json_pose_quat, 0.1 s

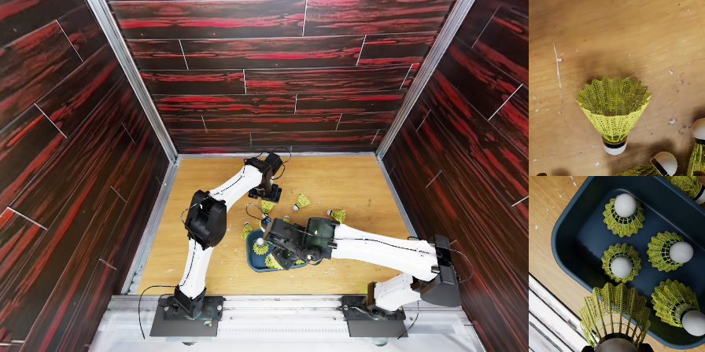R 129 2 195, 23 26 -94, 70 -71 -2, 24. L 389 53 110, 16 -8 -98, -27 -96 3, 76. Camera -118 45 884, 63 2 -77, 0 -100 -2
{"right": {"position": [0.129, 0.002, 0.195], "rotation": [0.077, -0.912, -0.370, -0.160], "gripper": 0.024}, "left": {"position": [0.389, 0.053, 0.110], "rotation": [0.026, 0.987, -0.134, 0.086], "gripper": 0.076}}

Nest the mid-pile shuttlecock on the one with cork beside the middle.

{"right": {"position": [0.135, -0.004, 0.199], "rotation": [0.061, -0.915, -0.365, -0.164], "gripper": 0.019}, "left": {"position": [0.383, 0.060, 0.108], "rotation": [0.009, 0.989, -0.130, 0.076], "gripper": 0.075}}
